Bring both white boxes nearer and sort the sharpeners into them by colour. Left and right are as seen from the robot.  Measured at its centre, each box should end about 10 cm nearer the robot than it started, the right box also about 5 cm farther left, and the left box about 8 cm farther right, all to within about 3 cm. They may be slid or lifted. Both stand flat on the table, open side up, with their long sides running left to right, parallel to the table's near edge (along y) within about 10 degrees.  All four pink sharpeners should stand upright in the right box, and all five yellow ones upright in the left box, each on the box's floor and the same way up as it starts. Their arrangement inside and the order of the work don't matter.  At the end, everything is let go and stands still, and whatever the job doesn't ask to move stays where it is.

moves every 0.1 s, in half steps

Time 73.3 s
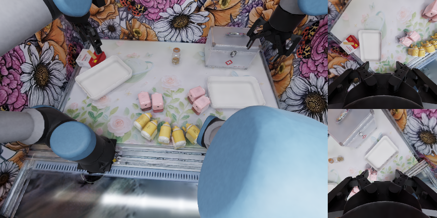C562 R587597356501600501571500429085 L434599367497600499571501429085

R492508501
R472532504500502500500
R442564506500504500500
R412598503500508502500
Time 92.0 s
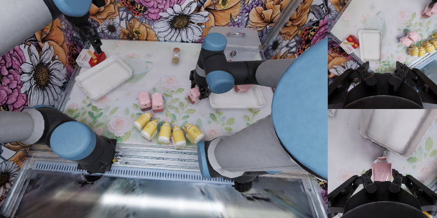C562 R542658356500600500544500410065 L434599367497600499571501429085

hold
hold
R500500498500500500460
R500496500500500500460
R500494500500500500460
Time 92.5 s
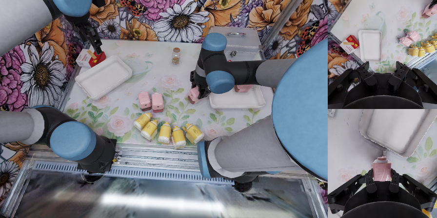C562 R542658356500600500544500410051 L434599367497600499571501429085

R500492500500500500460
R500478500500500500460
R500466502500500500460
R500430504
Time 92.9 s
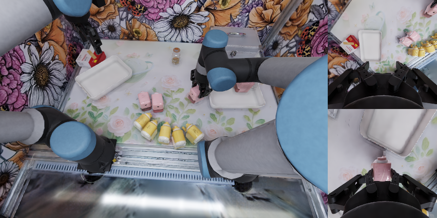C562 R542654356500600499544499410051 L434599367497600499571501429085

R500402504
R538392501502516500490
R578406498502532500490
R568446499502528500490
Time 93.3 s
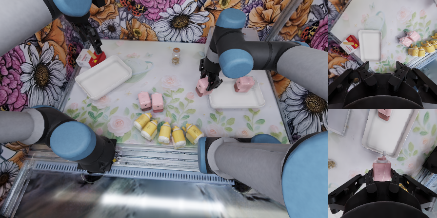C562 R550637355500600499534499406051 L434599367497600499571501429085

R528474504502512500490
R500496504
R502496504
R502496502
R502496502
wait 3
R512498505
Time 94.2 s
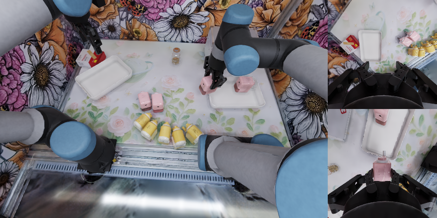C562 R552636355500600500531500405051 L434599367497600499571501429085

R547498513500508500490
R594496519500516500490
R636496518500524500490
R661496506500526500490
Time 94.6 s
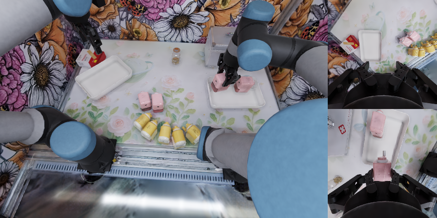C562 R570635359500600500521500402051 L434599367497600499571501429085

R672498491500528500490
R669498475500528500490
R648500465500526500490
R615500461498520500490
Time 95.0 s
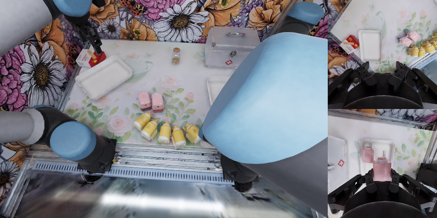C562 R600634355500600500504500400051 L434599367497600499571501429085

R572502471498514500490
R531502484
R506502496
hold
